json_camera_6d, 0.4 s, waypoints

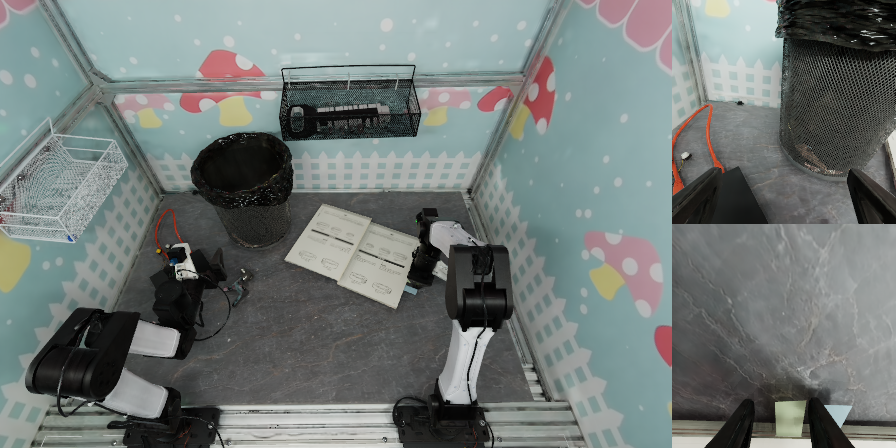R 242 163 973, -1 63 78, -37 72 -59, 38. L -357 83 880, -3 -74 68, 99 -9 -5, 93. Camera 882, 0 -63 -78
{"right": {"position": [0.242, 0.163, 0.973], "rotation": [0.927, 0.298, -0.228, -0.375, 0.717, -0.588], "gripper": 0.038}, "left": {"position": [-0.357, 0.083, 0.880], "rotation": [-0.098, -0.672, -0.734, 0.995, -0.090, -0.050], "gripper": 0.093}}

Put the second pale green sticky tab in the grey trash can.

{"right": {"position": [0.240, 0.167, 0.973], "rotation": [0.927, 0.297, -0.229, -0.375, 0.714, -0.591], "gripper": 0.027}, "left": {"position": [-0.357, 0.083, 0.880], "rotation": [-0.099, -0.672, -0.734, 0.995, -0.091, -0.051], "gripper": 0.094}}
